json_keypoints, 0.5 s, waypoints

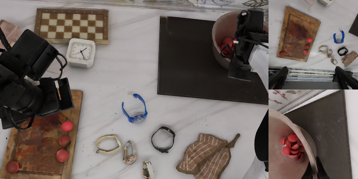R 432 -413 91, 27 -36 -90, -89 26 -37, 8. L 245 126 232, 19 -15 -97, 25 -95 20, 101. Camera -4 -7 863, 42 -9 -90, -4 -100 8
{"right": {"points": [400.5, -370.7, 198.4, 444.8, -417.0, 95.9, 419.8, -409.8, 85.7]}, "left": {"points": [222.1, 144.2, 348.4, 259.6, 68.5, 244.0, 229.9, 182.9, 220.0]}}

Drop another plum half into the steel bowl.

{"right": {"points": [402.5, -371.4, 194.6, 461.7, -421.2, 97.3, 403.2, -404.3, 74.7]}, "left": {"points": [222.3, 144.2, 348.4, 259.8, 68.0, 244.0, 229.7, 183.5, 219.9]}}
